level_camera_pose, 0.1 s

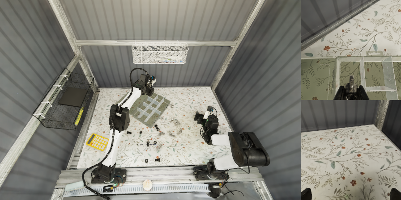R 396 762 499, 18 29 94, 98 1 -19, 94. L 11 740 702, 41 72 56, 81 0 -59, 19. Camera 880, 0 77 63, 100 0 0
R599691375518529594598501481094 L503685426541572556581500441019

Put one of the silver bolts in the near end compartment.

L505699430540573555581500442000
